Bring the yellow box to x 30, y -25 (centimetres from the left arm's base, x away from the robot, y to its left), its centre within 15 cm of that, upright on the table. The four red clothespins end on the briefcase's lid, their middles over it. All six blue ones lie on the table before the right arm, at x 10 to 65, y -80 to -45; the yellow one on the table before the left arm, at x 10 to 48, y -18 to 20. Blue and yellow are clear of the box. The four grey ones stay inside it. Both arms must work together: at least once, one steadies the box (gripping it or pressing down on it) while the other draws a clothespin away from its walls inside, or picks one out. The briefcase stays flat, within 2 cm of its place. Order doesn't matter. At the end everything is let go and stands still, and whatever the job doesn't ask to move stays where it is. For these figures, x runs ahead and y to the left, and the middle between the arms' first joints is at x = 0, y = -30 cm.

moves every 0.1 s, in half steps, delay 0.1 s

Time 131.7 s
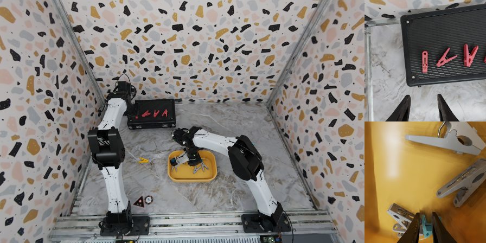C550 R517718356509600497469505595017 L431685416498588547600503499041

R512512497499496494500
R517512499501496491500
R520510500500496489500
R519508498500496489500
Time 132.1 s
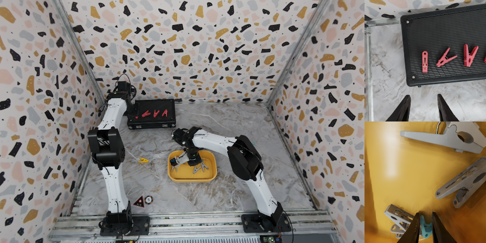C550 R517718357511599499469505595017 L431685416498588547600503499041

R518508497500496489500
R516508496499496492500
R513512495497496493500
R513514495495498493500
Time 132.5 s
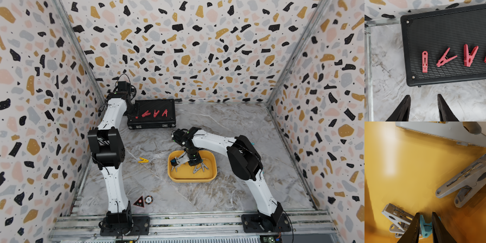C550 R518719357513599499469505595017 L431685416498588547600503499041

R513514495496498495500
R513514495496498495495
R512514493496498495495
R512514493496498495492
